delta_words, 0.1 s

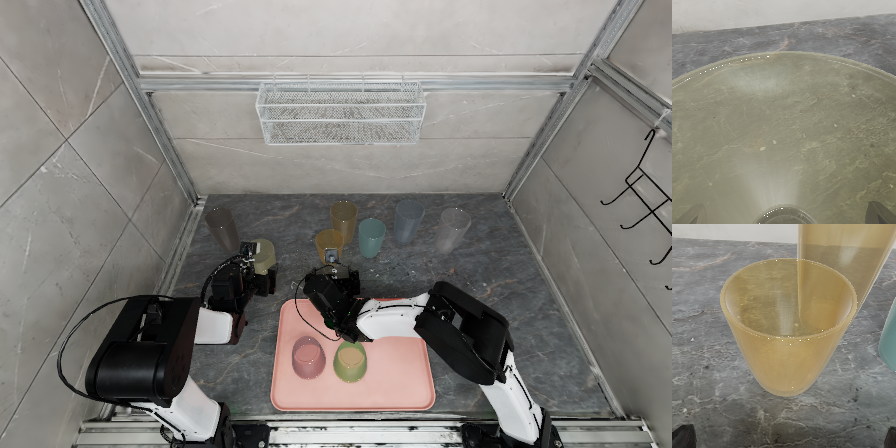R -12 733 440, -7 39 92, 100 -1 8, 92. L -206 719 449, 19 41 89, 98 -1 -21, 77. Camera 800, 0 77 64, 100 0 0

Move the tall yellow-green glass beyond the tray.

R right 1 down 1 away 1 tipaway 0 L left 4 down 2 away 2 tipaway 2 ccw 1 close 42
